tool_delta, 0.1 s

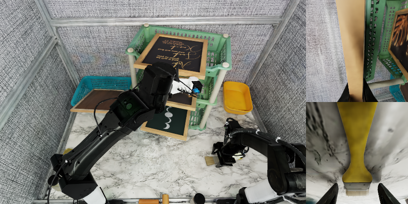R 314 874 345, -32 95 -4, 9 -1 -100, 62. L 51 389 468, 27 17 95, -5 99 -17, 14. Camera 893, -1 77 64, 100 1 0

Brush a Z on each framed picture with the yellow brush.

R501498508501500499501 L500500500500500500486
